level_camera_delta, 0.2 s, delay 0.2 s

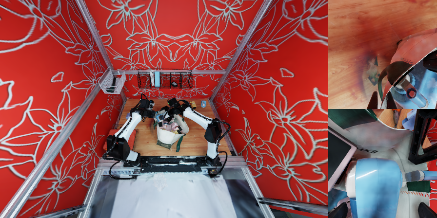R -5 690 495, -65 73 21, -45 -59 67, 87. L -97 680 500, 31 81 50, 93 -15 -33, 10. Camera 879, 0 77 64, 100 -1 0

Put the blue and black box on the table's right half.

R500508499499500499501 L496501500500498502490
